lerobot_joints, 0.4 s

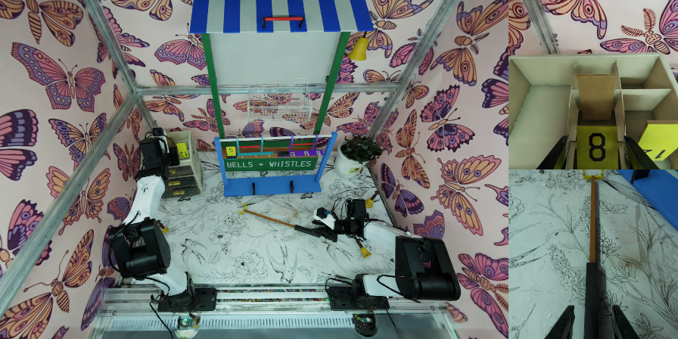R joints -2 81 28 -15 -50 -62, 251 -186 69, 28 76 -59, 94 -34 1, 30. L joints 13 93 78 -11 3 4, 491 413 279, 88 15 -45, 16 -99 -2, 44. Camera -115 62 903, 63 0 -78, -1 -100 -1
{"right_j1.pos": -1.9, "right_j2.pos": 80.6, "right_j3.pos": 28.3, "right_j4.pos": -14.7, "right_j5.pos": -49.8, "right_j6.pos": -62.0, "right_grip.pos": 34, "left_j1.pos": 13.0, "left_j2.pos": 93.3, "left_j3.pos": 77.6, "left_j4.pos": -11.3, "left_j5.pos": 3.4, "left_j6.pos": 3.6, "left_grip.pos": 50}

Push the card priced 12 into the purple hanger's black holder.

{"right_j1.pos": -1.9, "right_j2.pos": 80.6, "right_j3.pos": 28.3, "right_j4.pos": -14.7, "right_j5.pos": -49.8, "right_j6.pos": -62.0, "right_grip.pos": 34, "left_j1.pos": 13.1, "left_j2.pos": 90.7, "left_j3.pos": 76.2, "left_j4.pos": -13.2, "left_j5.pos": 3.5, "left_j6.pos": 3.4, "left_grip.pos": 51}
